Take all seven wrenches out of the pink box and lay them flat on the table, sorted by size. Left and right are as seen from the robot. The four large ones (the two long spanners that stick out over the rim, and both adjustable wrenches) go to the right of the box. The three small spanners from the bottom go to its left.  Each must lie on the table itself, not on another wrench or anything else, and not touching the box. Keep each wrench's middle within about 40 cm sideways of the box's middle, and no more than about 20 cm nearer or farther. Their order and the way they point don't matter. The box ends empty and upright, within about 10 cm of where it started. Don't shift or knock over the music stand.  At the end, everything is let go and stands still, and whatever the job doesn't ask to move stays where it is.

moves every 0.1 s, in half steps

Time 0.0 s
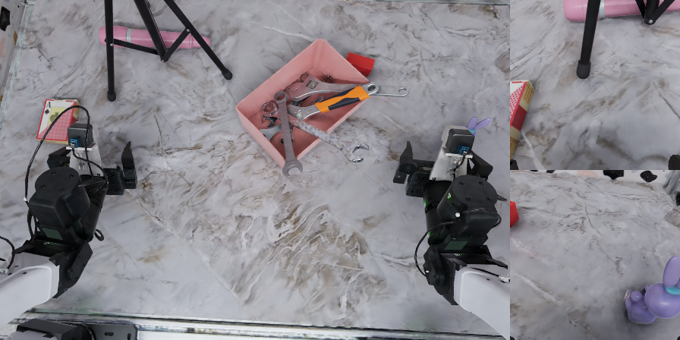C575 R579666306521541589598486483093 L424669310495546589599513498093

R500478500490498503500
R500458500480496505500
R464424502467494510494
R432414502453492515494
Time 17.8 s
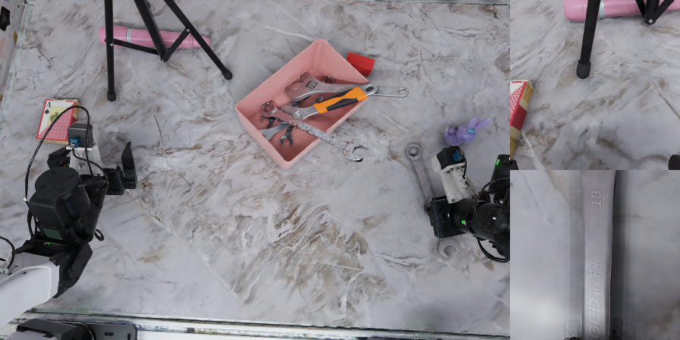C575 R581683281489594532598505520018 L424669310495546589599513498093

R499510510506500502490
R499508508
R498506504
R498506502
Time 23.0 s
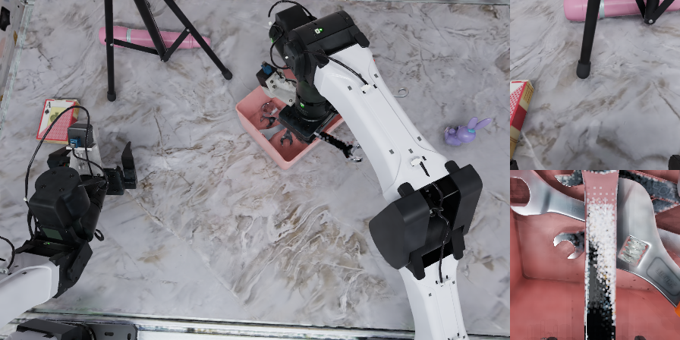C575 R521668313507599492569501573043 L424669310495546589599513498093

R498520506
R497500510506500504500
R497488512508500503500
R499486508506500504500
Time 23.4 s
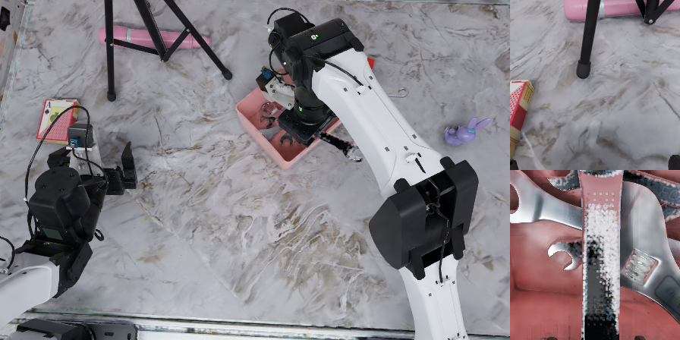C575 R521671314507599492569501572043 L424669310495546589599513498093

R498486506506500504500
R498486504
R500486504
R500484502
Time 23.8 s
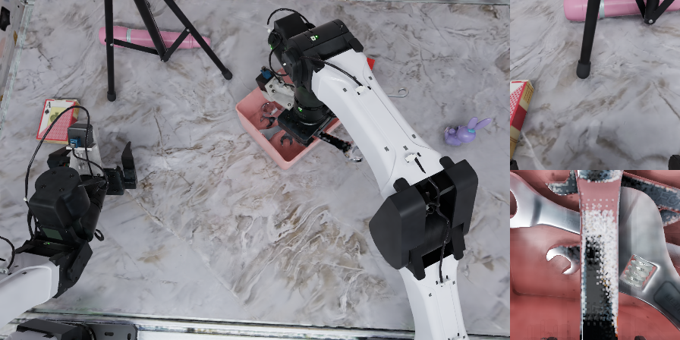C575 R521671314506600493569501573043 L424669310495546589599513498093

R500484502
R500486502
R502494502
hold
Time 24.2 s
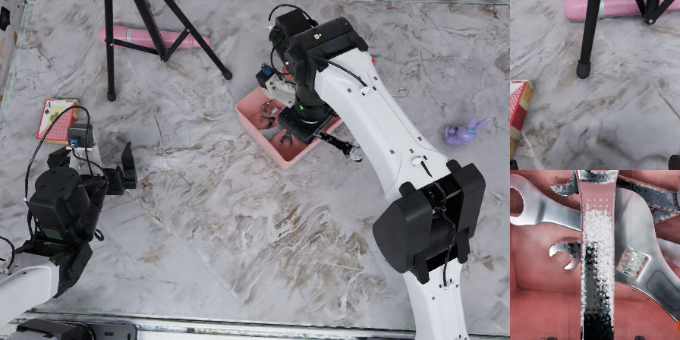C575 R521669314505600495569500573043 L424669310495546589599513498093

hold
hold
R500502500498500498460
R500502500498500498460
R500502500498500500479
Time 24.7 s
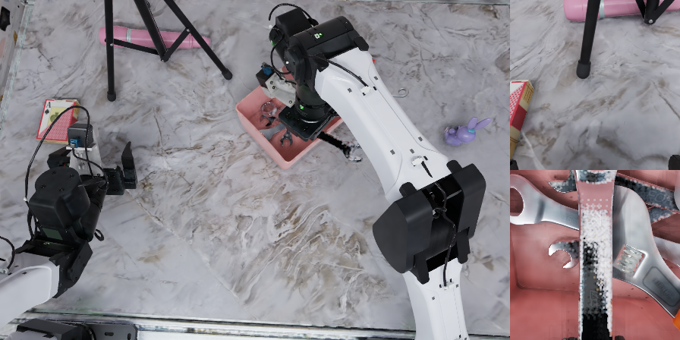C575 R521668315506600495569500573020 L424669310495546589599513498093

R500506498498500500481
R500506498498500500480
R498506498498500500480
R500506498
R500506498
R500506498
R498506498
R500506498
R500506498
R500506500
R500506500
R500504500
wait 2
R500484500
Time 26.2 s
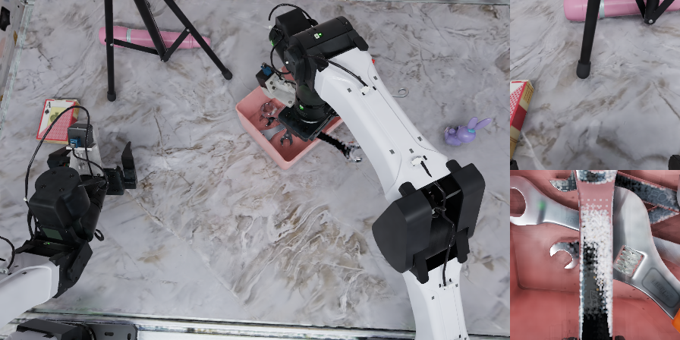C575 R521669314505600495569500572020 L424669310495546589599513498093

R500464500502500500490
R498440500513500513490
R498420502526500526490
R496390502543500543490
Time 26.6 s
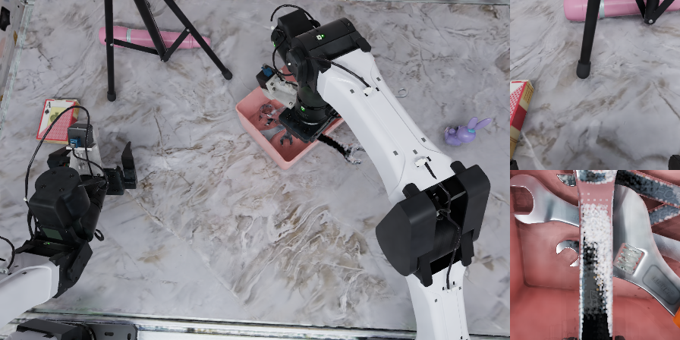C575 R521667313501600495569503572020 L424669310495546589599513498093

R497358510558500554490
R515356511568514556490
R527372508572528553490
R557422488559546538490
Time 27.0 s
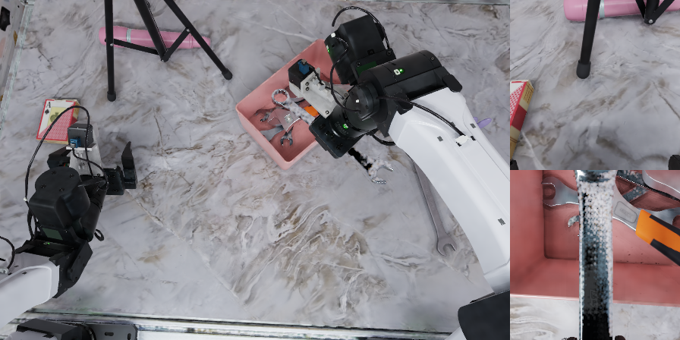C575 R528654306482597517575502566020 L424669310495546589599513498093

R579458477546562525490
R593480476537574516490
R604488473533580510490
R612494473530582506490
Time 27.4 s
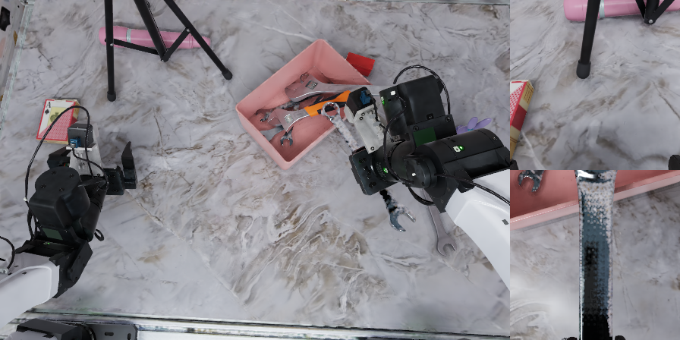C575 R544657294487595529593502537020 L424669310495546589599513498093

R618498470530584504490
R603526479528572502490
R585552488528562500490
R551574509526540500490
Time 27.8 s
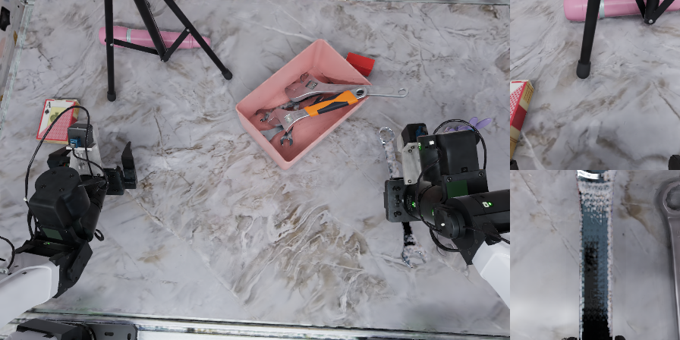C575 R560669283499595531600500503020 L424669310495546589599513498093

R526580528528524500490
R509554549532514500490
R504534558532508500490
R504508560534506500490
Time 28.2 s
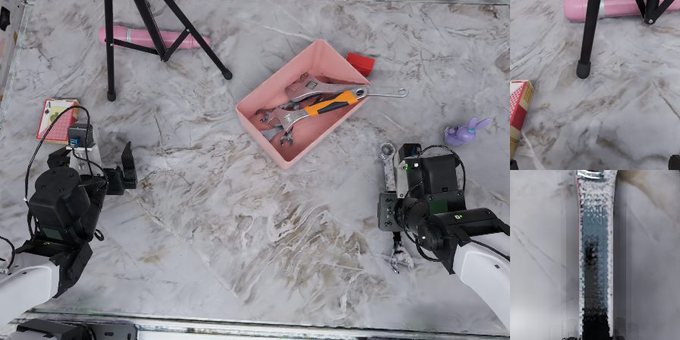C575 R561682283501594533600500497020 L424669310495546589599513498093

R503500548528506500490
R504494536522504499490
R506490528518504499490
R505488522516504499490
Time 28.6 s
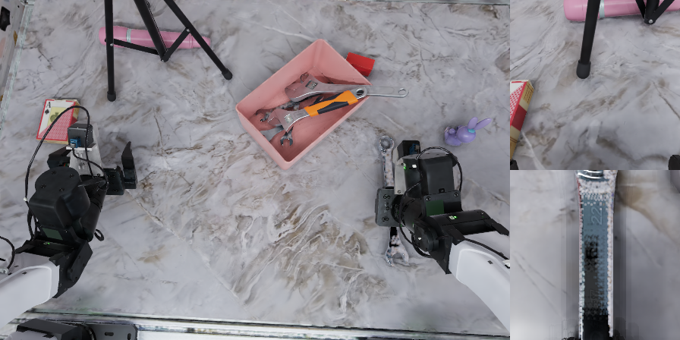C575 R561684285501593538600500496020 L424669310495546589599513498093

R505488520514504499490
R505488520514504499490
R505488520514504499490
R505488518512504499490
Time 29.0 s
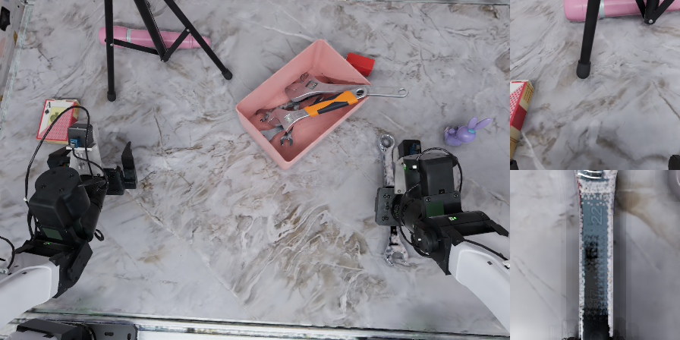C575 R561684286501592540600500496020 L424669310495546589599513498093

R505488514510502499490
R505488512508502499490
R503488510506502500490
R501488508
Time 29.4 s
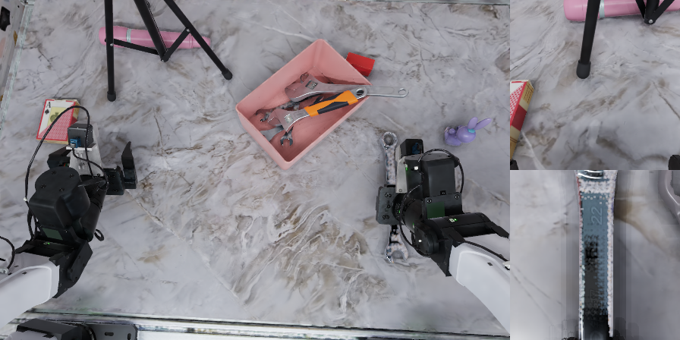C575 R562683287502591542600500495020 L424669310495546589599513498093

R498490506
R498492504
R498496504
R498496502
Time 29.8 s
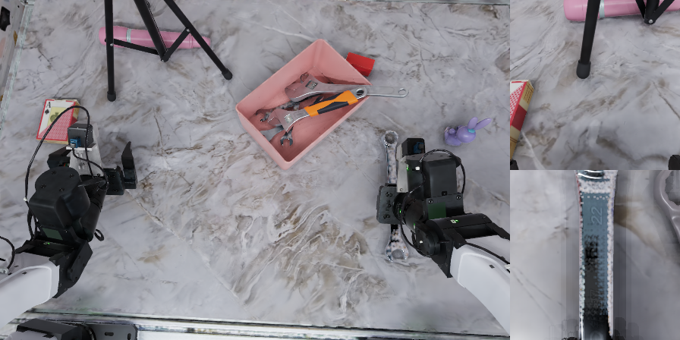C575 R562682287502590543600500494020 L424669310495546589599513498093

hold
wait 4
R500498502500500500528
R500498502500500500528
R498498502500498500523
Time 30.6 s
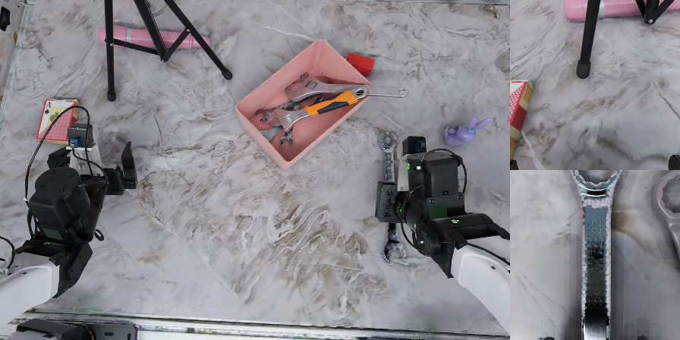C575 R562681288502590545600500494046 L424669310495546589599513498093

R500504496
R499486492
R499464492494496498500
R492450499491478491500
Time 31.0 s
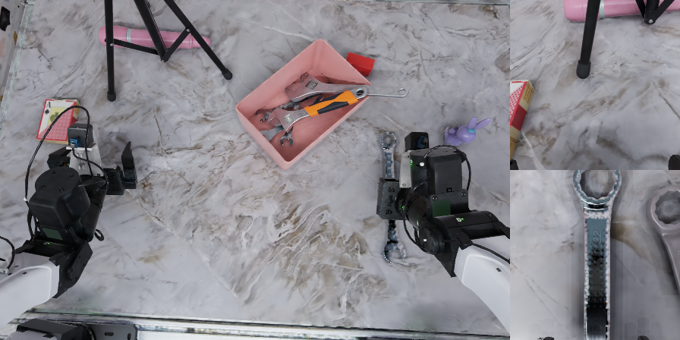C575 R562677290502589546600500495047 L424669310495546589599513498093

R486450503485458483500
R482466497476440474500
R475478492470428470500
R469490490466422466500
